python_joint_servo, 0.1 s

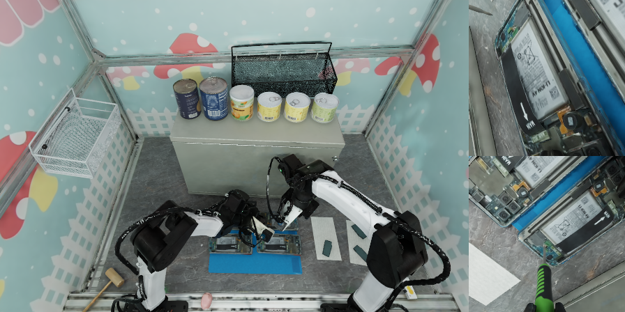R joints 30 100 83 -70 1 -108, 288 -146 127, 4 0 -100, 69 73 3, 12. L joints -42 112 52 18 21 86, 310 -43 23, 28 -72 -63, -58 40 -71, 0. Camera -91 35 908, 62 3 -78, 2 -100 -3
right.servo_j([0.518, 1.746, 1.450, -1.230, 0.016, -1.884])
right.gripper.move(0.012)
left.servo_j([-0.734, 1.954, 0.900, 0.310, 0.364, 1.505])
left.gripper.move(0.000)

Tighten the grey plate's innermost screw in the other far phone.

right.servo_j([0.507, 1.761, 1.412, -1.178, 0.015, -1.890])
right.gripper.move(0.000)
